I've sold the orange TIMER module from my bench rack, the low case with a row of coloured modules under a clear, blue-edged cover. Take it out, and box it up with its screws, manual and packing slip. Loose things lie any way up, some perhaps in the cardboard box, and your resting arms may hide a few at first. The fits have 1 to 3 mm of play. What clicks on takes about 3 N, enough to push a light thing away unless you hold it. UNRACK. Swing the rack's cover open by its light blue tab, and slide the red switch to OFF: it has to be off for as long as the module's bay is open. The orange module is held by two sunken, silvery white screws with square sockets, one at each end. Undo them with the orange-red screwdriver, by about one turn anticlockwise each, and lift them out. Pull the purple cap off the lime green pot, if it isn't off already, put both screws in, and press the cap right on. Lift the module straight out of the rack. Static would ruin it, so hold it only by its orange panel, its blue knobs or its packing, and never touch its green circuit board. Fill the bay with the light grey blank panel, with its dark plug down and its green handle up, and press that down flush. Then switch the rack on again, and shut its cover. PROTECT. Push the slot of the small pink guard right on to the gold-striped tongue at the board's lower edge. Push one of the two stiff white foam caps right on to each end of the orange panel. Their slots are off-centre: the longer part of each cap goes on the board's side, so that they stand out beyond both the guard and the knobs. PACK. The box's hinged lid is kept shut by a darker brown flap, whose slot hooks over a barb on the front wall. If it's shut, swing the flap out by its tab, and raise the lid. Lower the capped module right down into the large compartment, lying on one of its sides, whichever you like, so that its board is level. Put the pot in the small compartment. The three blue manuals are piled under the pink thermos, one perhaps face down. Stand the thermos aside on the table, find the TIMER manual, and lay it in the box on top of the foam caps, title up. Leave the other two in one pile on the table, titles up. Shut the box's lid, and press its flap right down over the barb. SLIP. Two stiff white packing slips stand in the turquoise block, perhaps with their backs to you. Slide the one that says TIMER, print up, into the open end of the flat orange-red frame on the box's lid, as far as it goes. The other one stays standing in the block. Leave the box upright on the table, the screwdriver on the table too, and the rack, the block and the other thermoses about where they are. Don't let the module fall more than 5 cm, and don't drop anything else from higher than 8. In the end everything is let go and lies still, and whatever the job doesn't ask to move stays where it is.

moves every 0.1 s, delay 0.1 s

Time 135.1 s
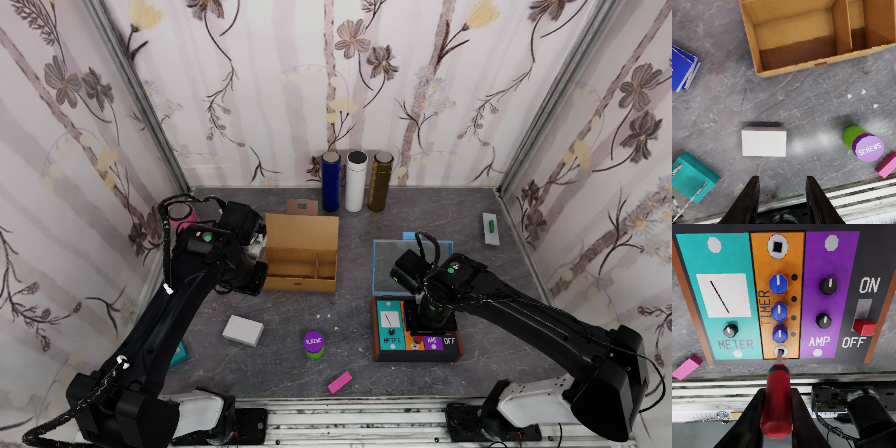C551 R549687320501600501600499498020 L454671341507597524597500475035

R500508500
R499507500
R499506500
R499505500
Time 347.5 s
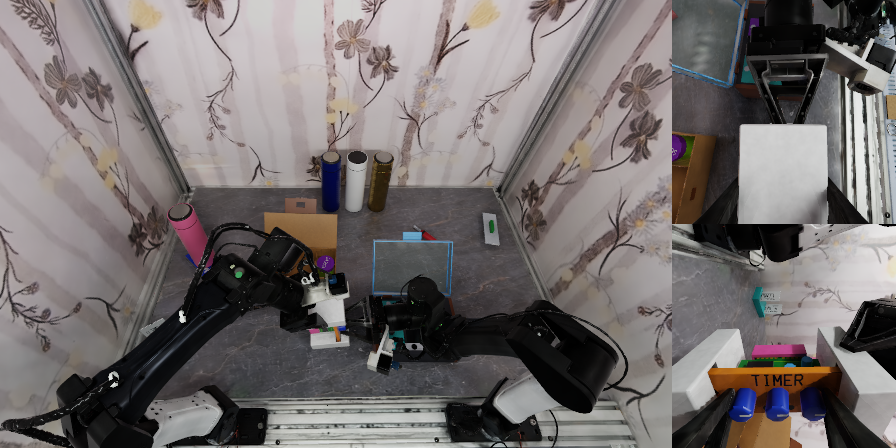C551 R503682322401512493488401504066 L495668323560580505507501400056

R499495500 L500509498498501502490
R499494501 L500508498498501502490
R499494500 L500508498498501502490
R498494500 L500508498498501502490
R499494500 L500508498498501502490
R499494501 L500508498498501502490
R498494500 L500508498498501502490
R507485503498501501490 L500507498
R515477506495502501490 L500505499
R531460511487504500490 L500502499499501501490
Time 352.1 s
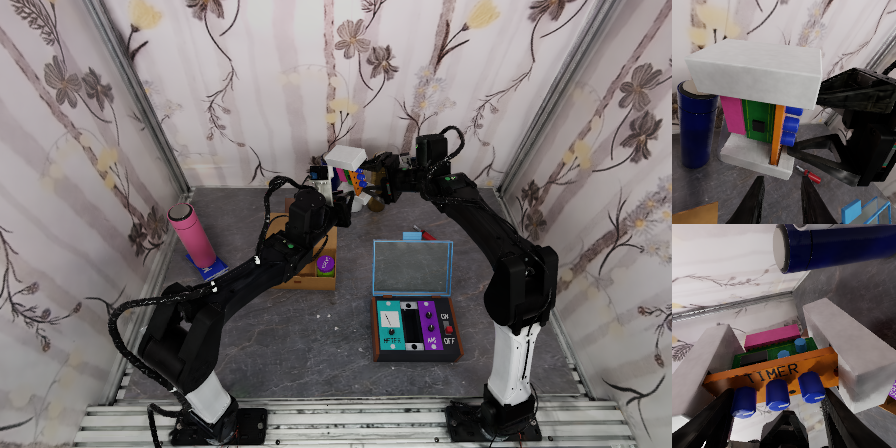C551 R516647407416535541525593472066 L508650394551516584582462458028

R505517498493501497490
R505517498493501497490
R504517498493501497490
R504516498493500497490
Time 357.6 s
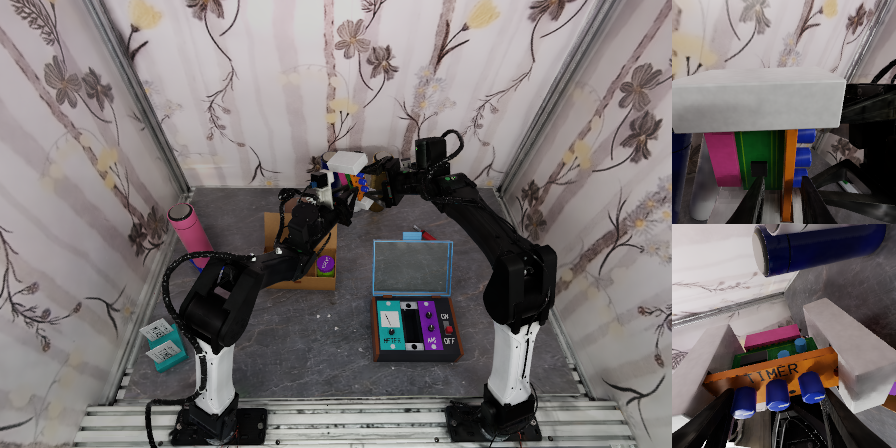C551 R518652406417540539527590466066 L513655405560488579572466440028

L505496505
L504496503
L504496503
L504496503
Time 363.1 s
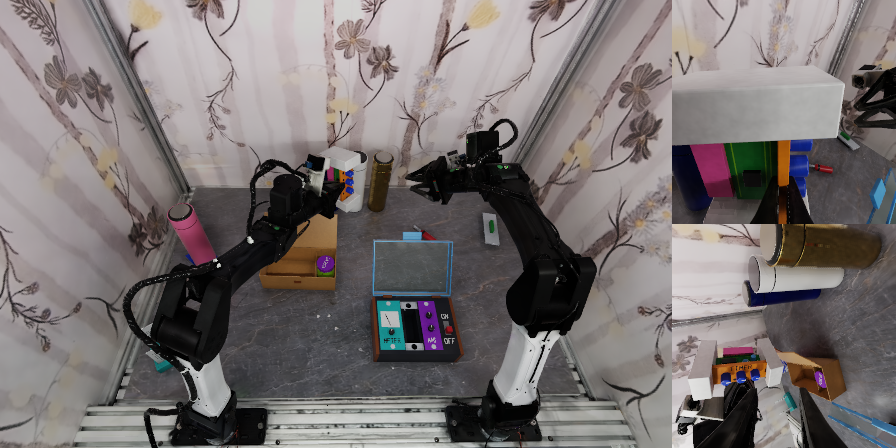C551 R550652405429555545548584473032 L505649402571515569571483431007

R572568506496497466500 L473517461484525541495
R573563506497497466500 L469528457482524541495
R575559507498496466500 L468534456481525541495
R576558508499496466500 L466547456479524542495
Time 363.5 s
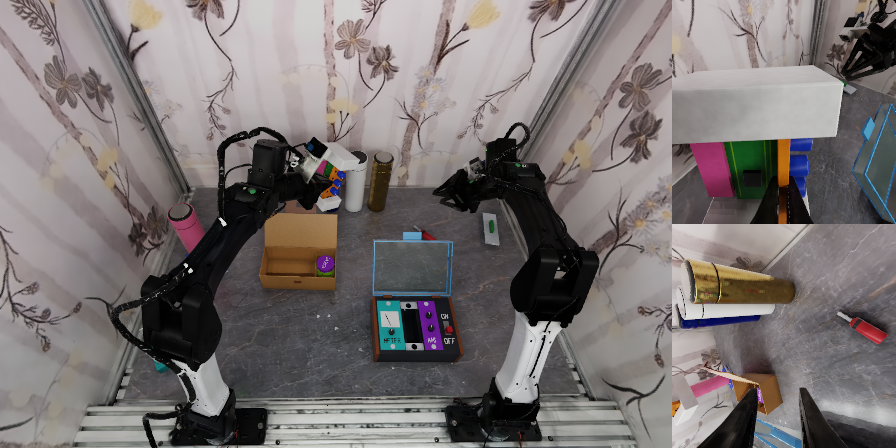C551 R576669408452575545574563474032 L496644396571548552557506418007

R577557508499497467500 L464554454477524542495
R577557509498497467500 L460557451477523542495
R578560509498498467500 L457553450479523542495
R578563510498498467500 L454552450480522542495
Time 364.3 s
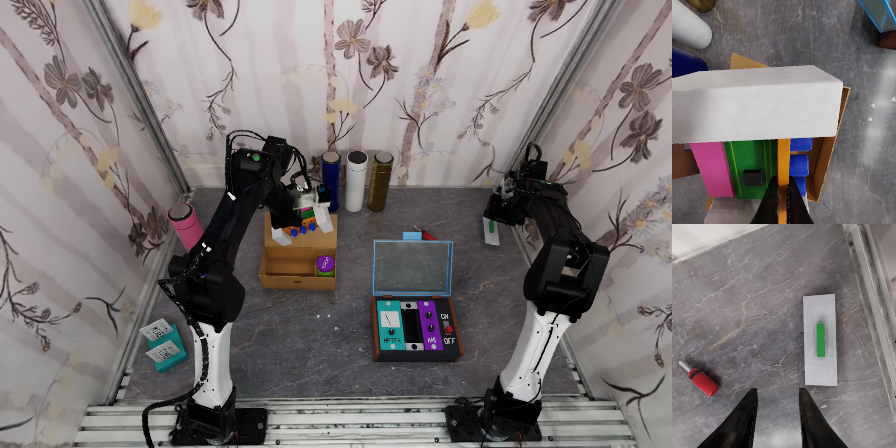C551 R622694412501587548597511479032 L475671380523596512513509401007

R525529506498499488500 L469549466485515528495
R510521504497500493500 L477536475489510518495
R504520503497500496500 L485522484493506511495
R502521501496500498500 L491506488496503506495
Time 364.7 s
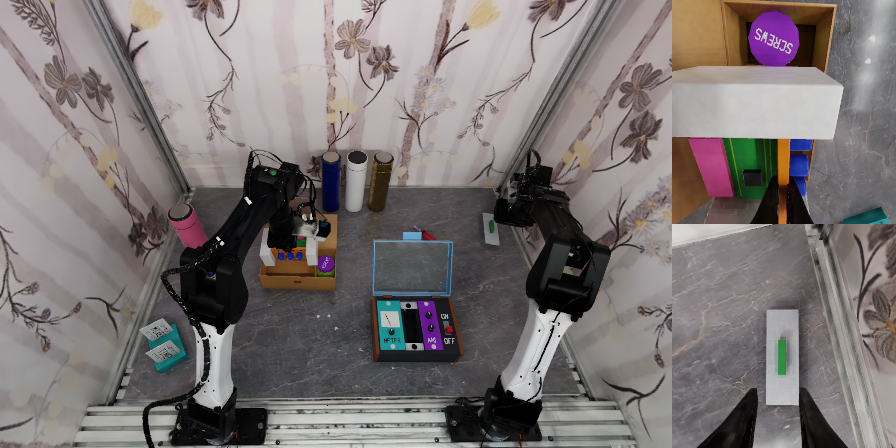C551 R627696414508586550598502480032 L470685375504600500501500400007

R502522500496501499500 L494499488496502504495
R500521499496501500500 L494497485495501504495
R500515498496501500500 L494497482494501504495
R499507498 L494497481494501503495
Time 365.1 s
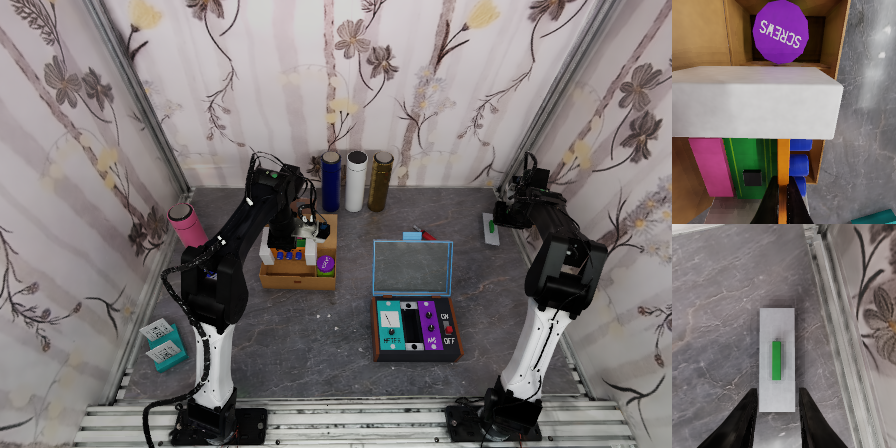C551 R629700414510587548598500480032 L469686376503600503500503400007

L494497481493501503495
R498498500 L495496482494501503495
R498498500 L495494485495501502495
R498498500 L496494488496501502495
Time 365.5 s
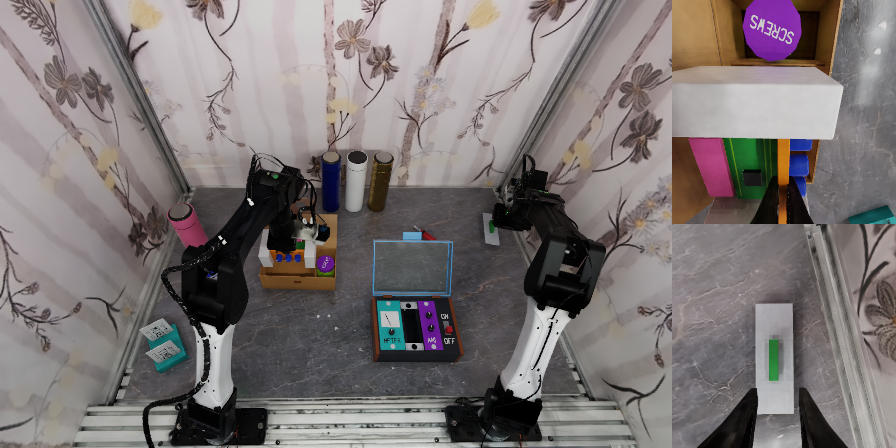C551 R629701414510588547598499479032 L469687374501600500499500400007

R498498500 L497495492
R499498500 L498496496
R499498500 L500497499
R500498501 L501497501
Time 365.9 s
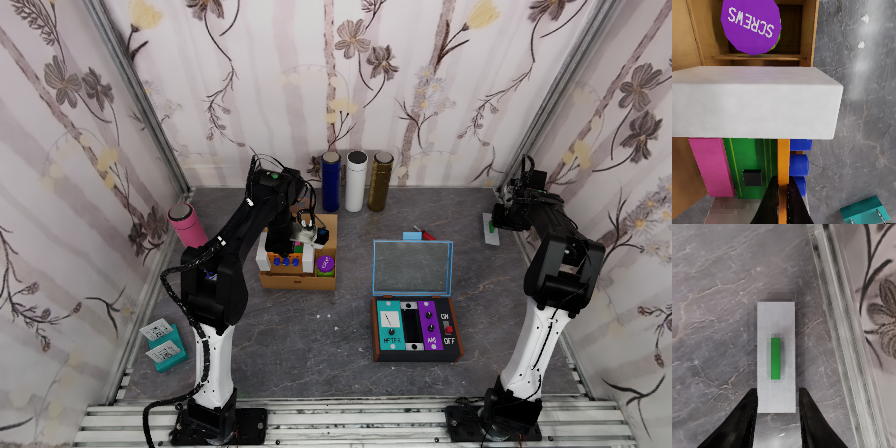C551 R628702413510588546598500479032 L468686371500600496498496400007

R500497501 L501498503
R500497501 L501498503
R501497502 L501499502
R501497502
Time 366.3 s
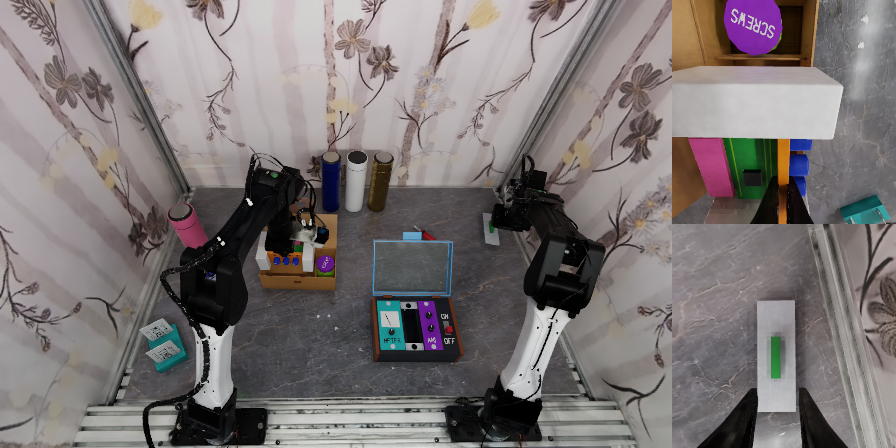C551 R628702413510588546598500479032 L468686372500600497498497400007

R500498501
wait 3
L501504501
L502506501501500501495
L502509502
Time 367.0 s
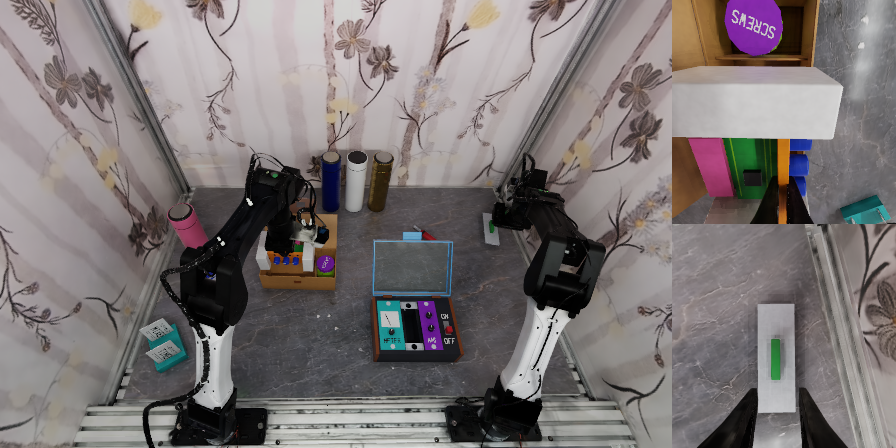C551 R628701414510588547598500479032 L468686372500600498498498400007

L502512501
L501513500
L500511500
L499510500
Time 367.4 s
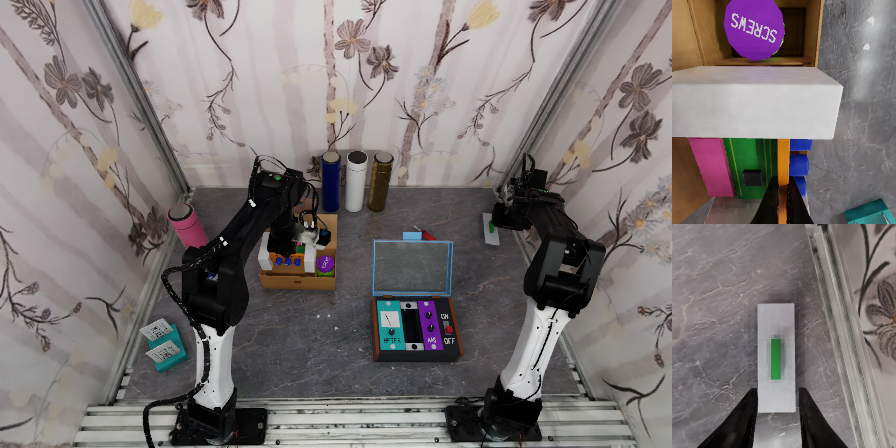C551 R628701413510588547598500479032 L469688372499600498497498400007

L499509500
L499508499
L499506499
R501498501 L499504499
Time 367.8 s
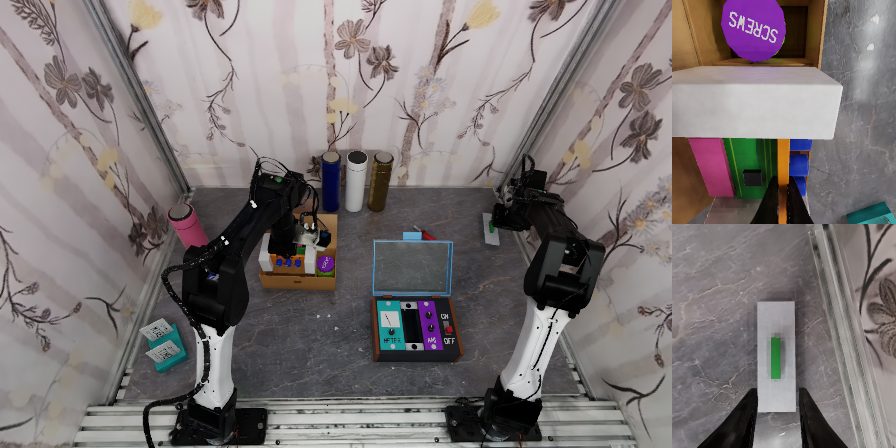C551 R628702413510588546598500479032 L469689373499600499497499400007

L499504498
L499504498
L499504498
L499503498
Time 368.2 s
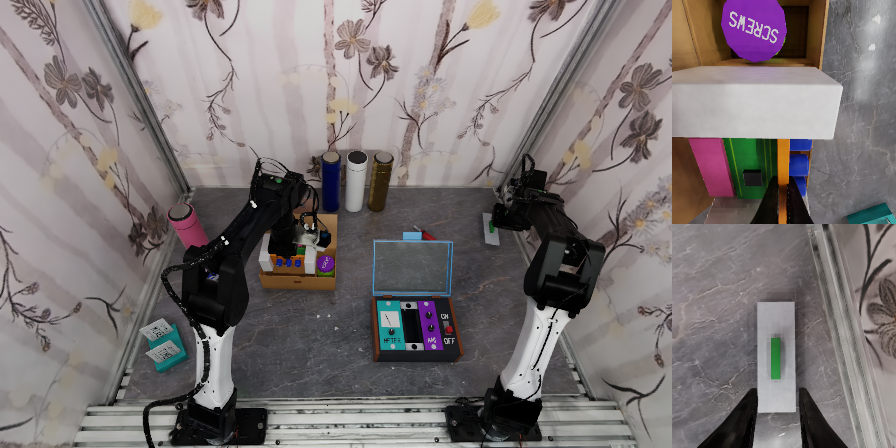C551 R628702413510588546598500479032 L469690372499600498497498400007

hold
hold
hold
hold
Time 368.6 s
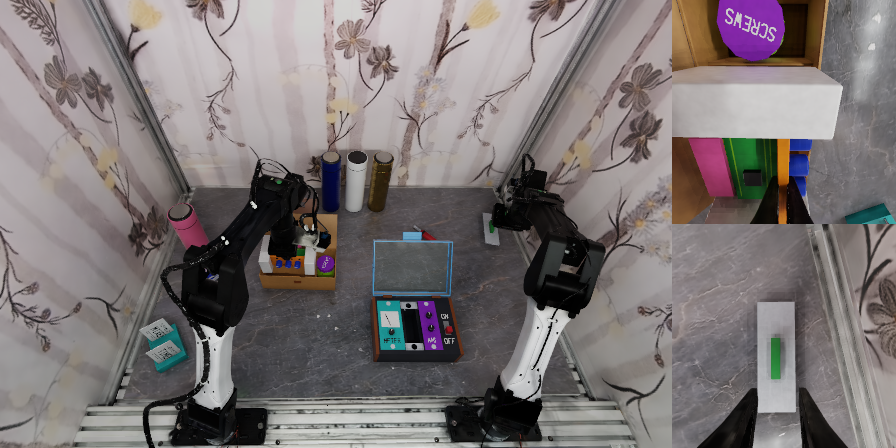C551 R628702413510588546598500479032 L469690372499600498498498400007

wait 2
L500502500
L500503500
L500505500501500500495
L500507500
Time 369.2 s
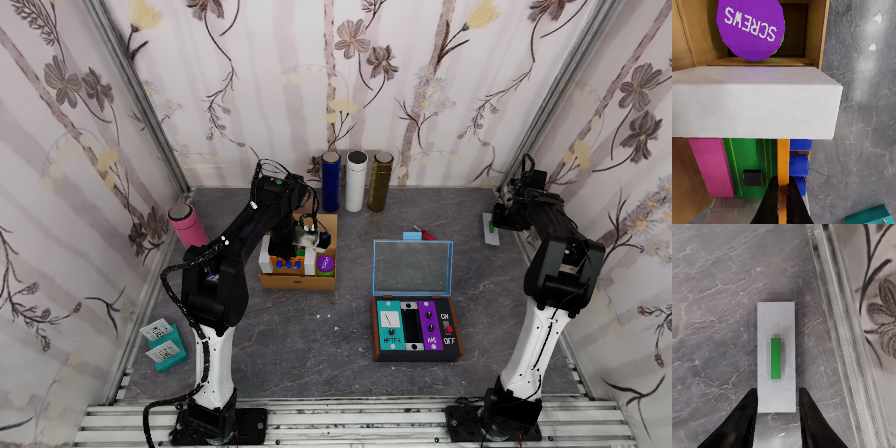C551 R628702413510588546598500479032 L469691372499600498498498400007

L500506501
L501505503
L501504503
L500503501
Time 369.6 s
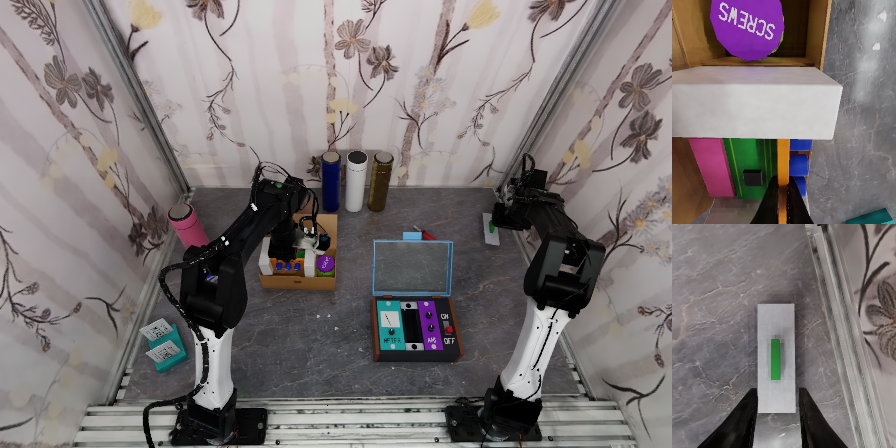C551 R628701414510588547598500479032 L469693372499600499498499400007

L500502501
hold
hold
hold
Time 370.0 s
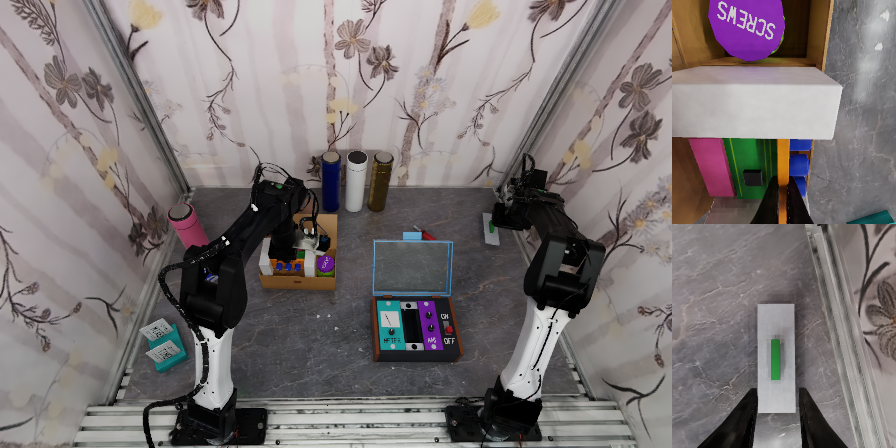C551 R628701414510588547598500479032 L469694372499600499498499400007

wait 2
L499501500
L498501500
L497502500
L495502501
L496504501
L497506501
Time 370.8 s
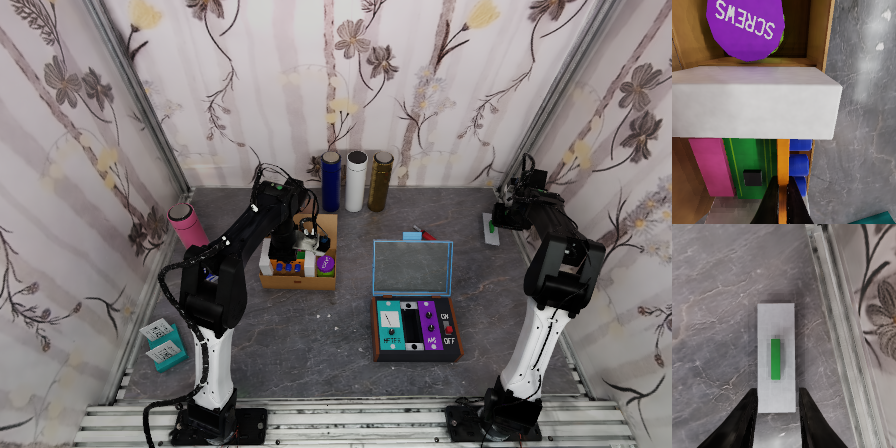C551 R628701414510588547598500479032 L469694372499600499498499400007

L498508501
L498509501
L498506502
L499507502
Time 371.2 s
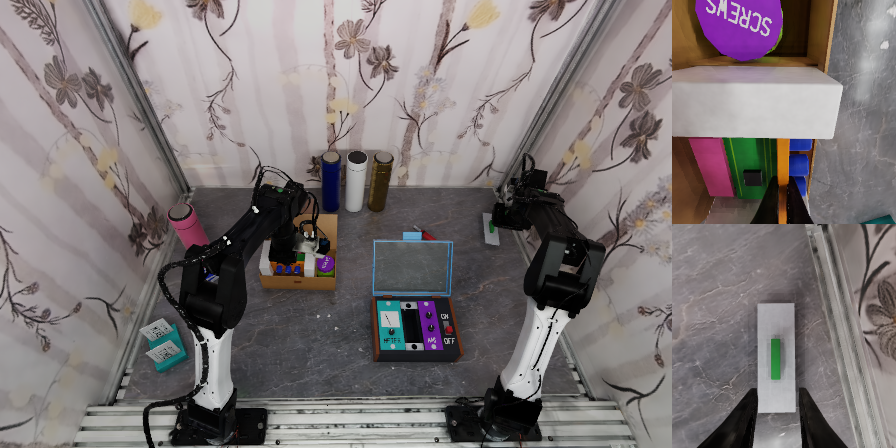C551 R628701414510588547598500479032 L468697371499600499498499400007

L499507502
L499508501
L499508501
L499508502
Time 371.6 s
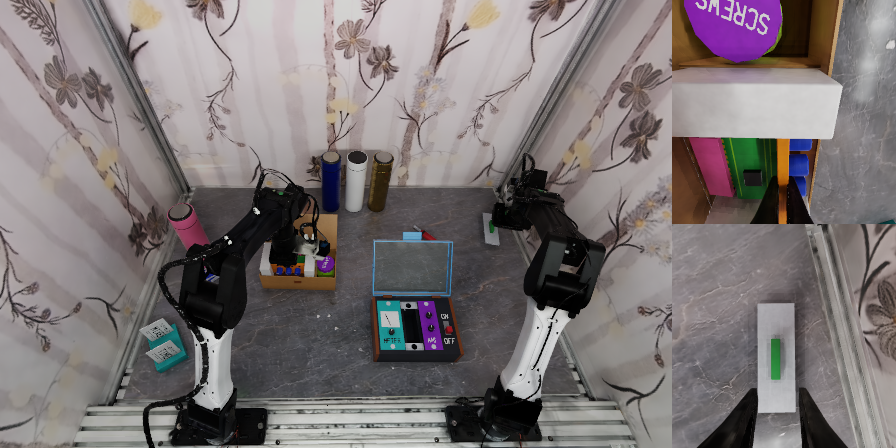C551 R628701414510588547598500479032 L468699372499600499498499400007

L499508502
L499509502
L499510501
L499510501
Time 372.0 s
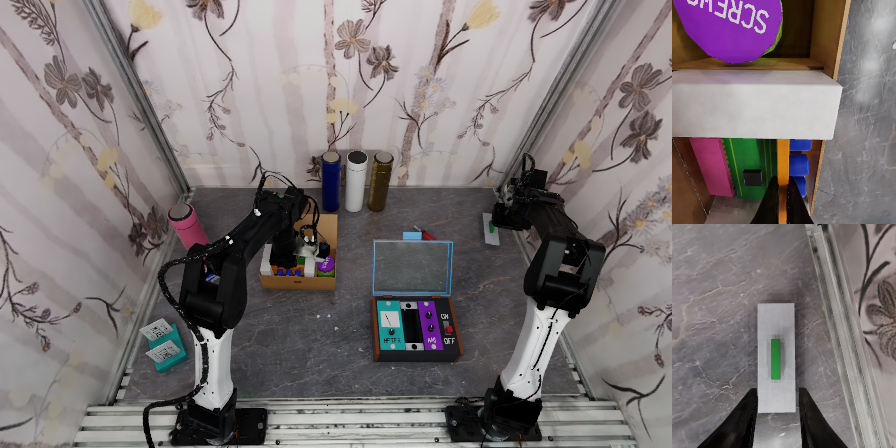C551 R628701414510588547598500479032 L468701372499600499498499400007

L499510502
L499509502
L499510501
L499511501
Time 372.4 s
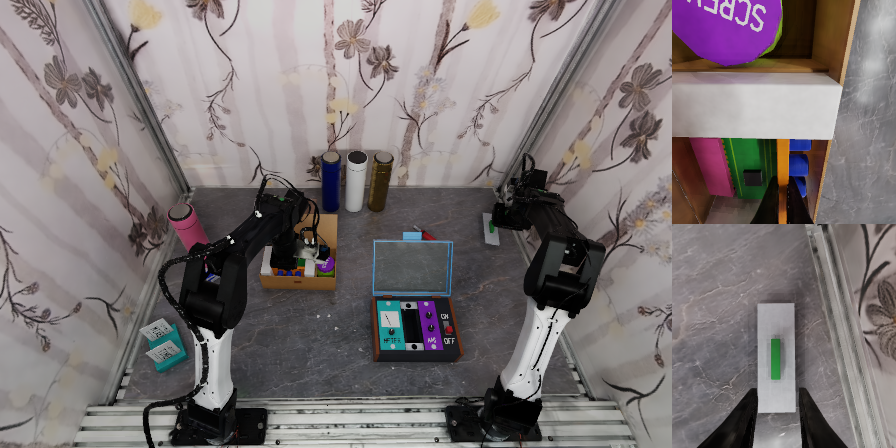C551 R628701414510588547598500479032 L468703371499600500498500400007

L499512501
L499511501
L499512501
L499512501
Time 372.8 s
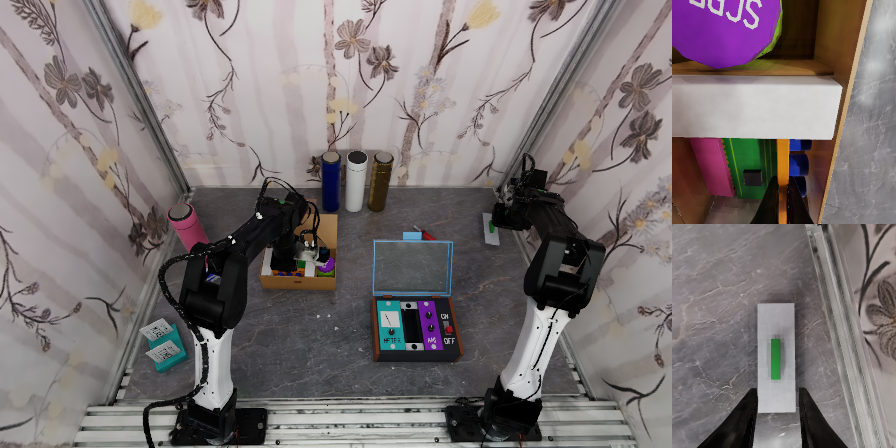C551 R628701414510588547598500479032 L468706371499600500498500400007

L499513501
L499514501
L499515501
L499515501
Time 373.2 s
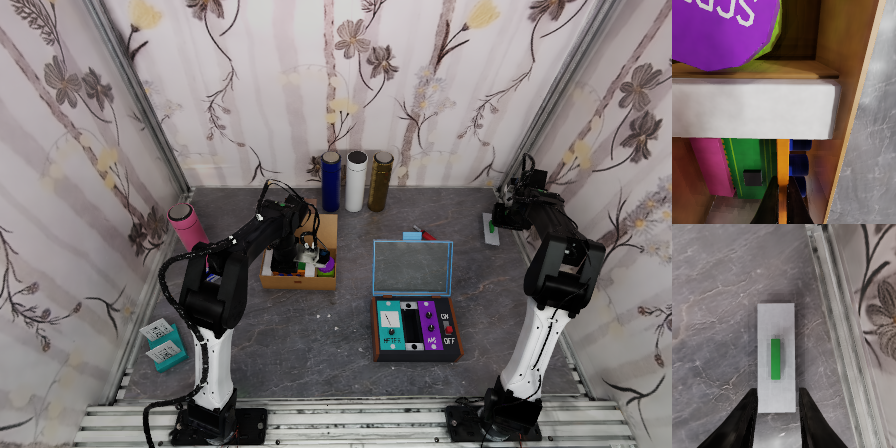C551 R628701414510588547598500479032 L468708371499600500498500400007

L499515500
L499515500
L499514500
L499512500
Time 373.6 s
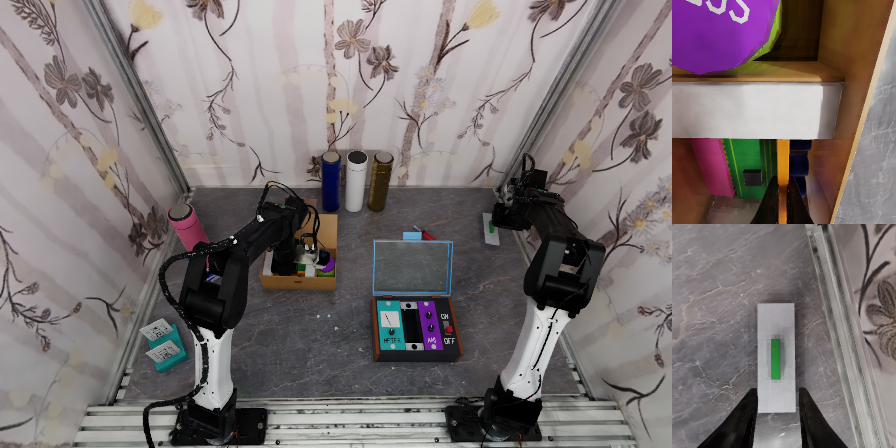C551 R628701414510588547598500479032 L468709371499600501498501400007

L499511500
L499511500
L499511500
L499511500
L499511500
L499510500
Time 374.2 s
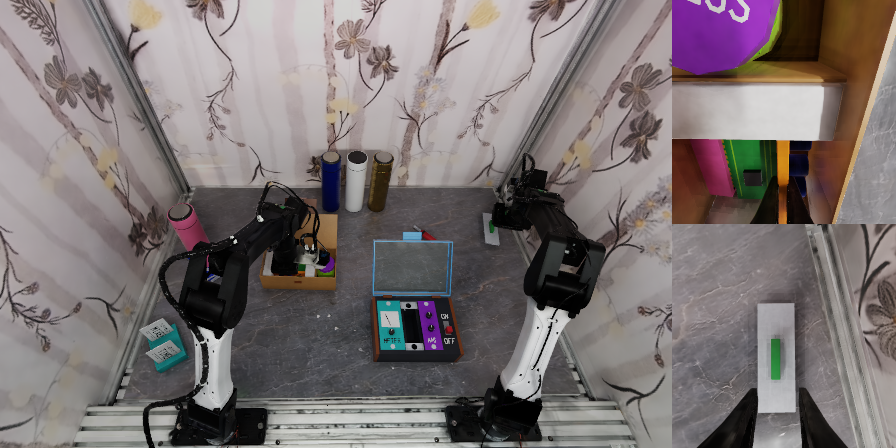C551 R628701414510588547598500479032 L468709371500600501498501400007

L499510500
L499510500
L499509500
R499503502 L500507500
R498505504 L500504500499500501495
R498511508500501500500 L500502500
R496517513 L500500500500500500495
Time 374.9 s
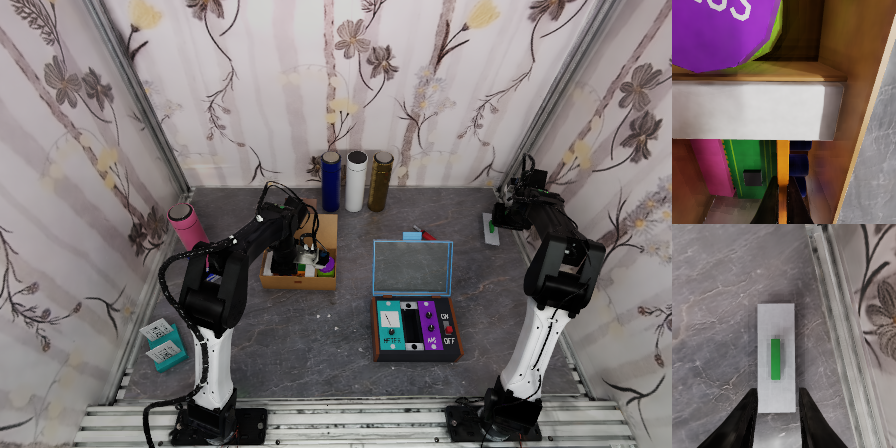C551 R628701414510588547598500479032 L468709371500600501498501400007

R497524515 L500500501500500500514
R498528515500502501500 L500500500500500500511
R501528514 L500493500500500500508
R503525515 L499487499
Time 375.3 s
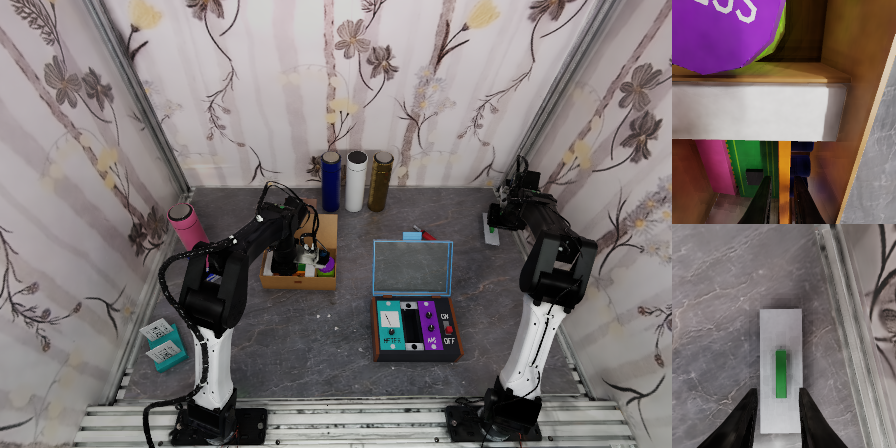C551 R628708417510588546598500479032 L468709372500600502498502400017

R503518514 L499479499
R502513511 L499473499
R501509508 L499472497
R500507507 L498475495
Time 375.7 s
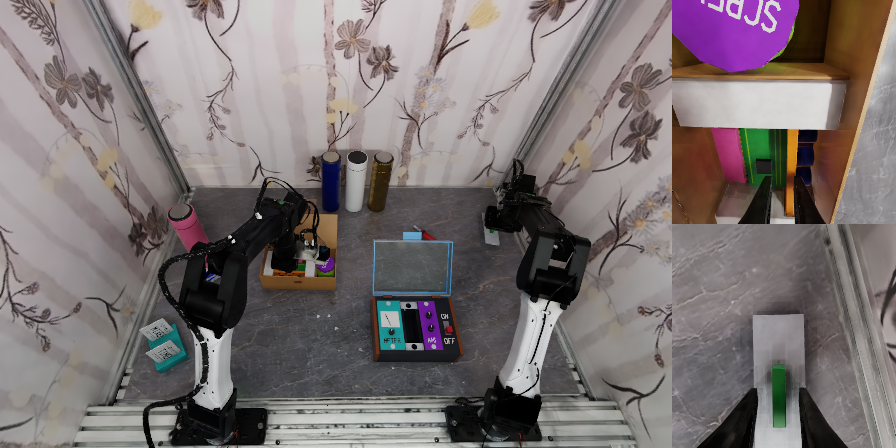C551 R628711419510588546598500478032 L469705373500600502498502400017

R500508507 L498477494
R500509505 L498481494
R500509504 L499481495
R499508504 L499481495
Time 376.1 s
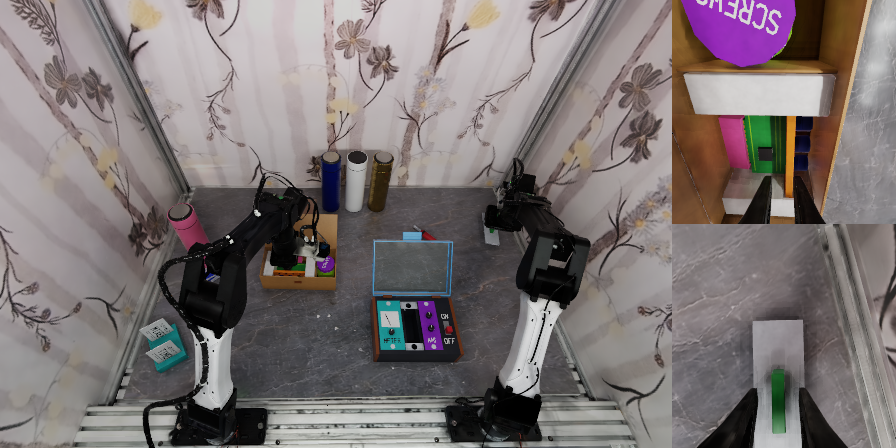C551 R629711420510588547598500478032 L468702373500600501498501400017

R499508504 L499478497
R499508504 L499477497
R499508502 L499479497
R499505501 L499483496
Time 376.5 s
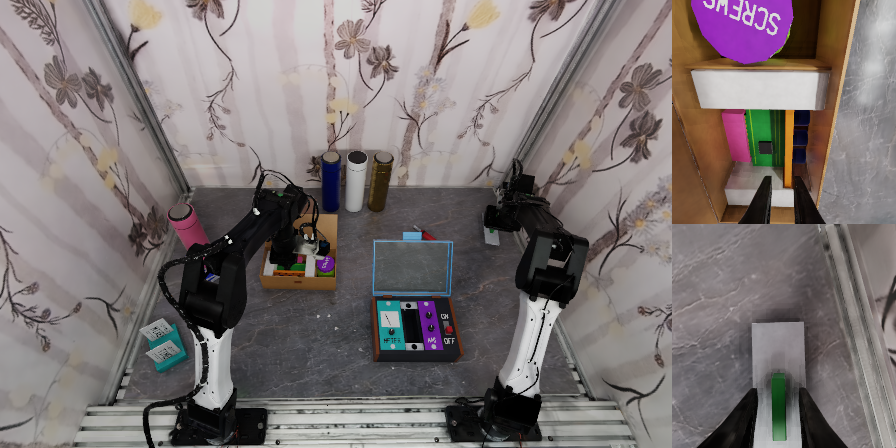C551 R629712421510588547597500477032 L468700373500600500498500400017

L499485496
L499486496
L499486497
L500486497
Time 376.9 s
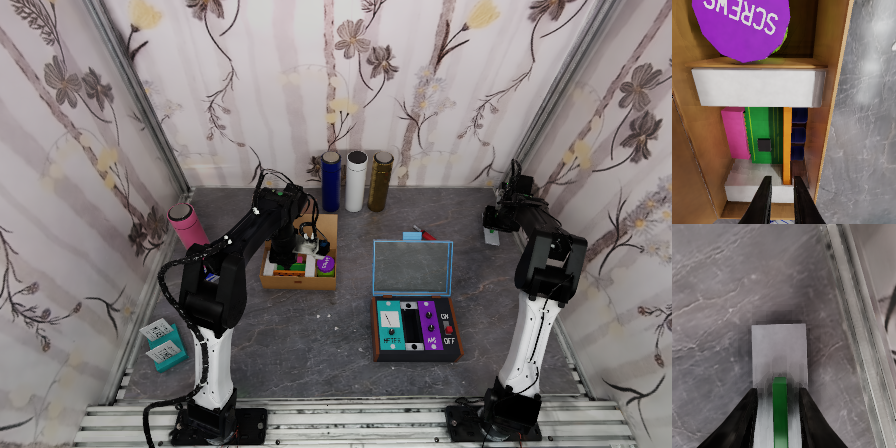C551 R629713421511587547597500477032 L468699372499600500498500400017

L500487498
L500489499
L500493499
L500497500
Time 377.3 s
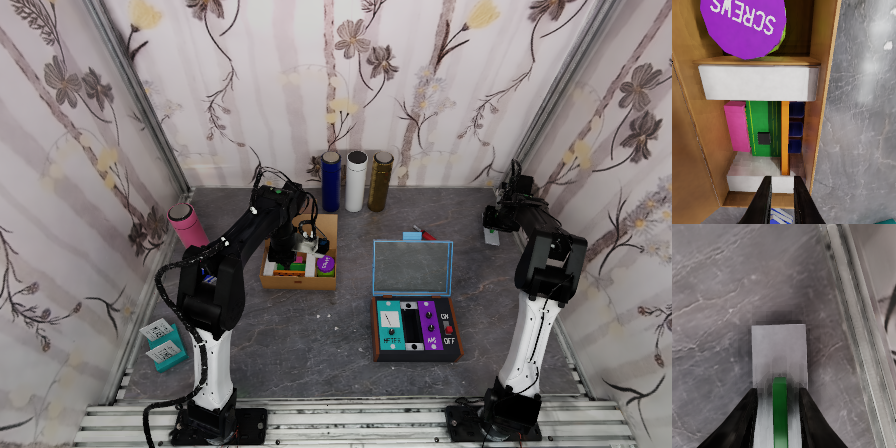C551 R629713421511587547597500477032 L468696372500600501498501400017

hold
hold
hold
hold
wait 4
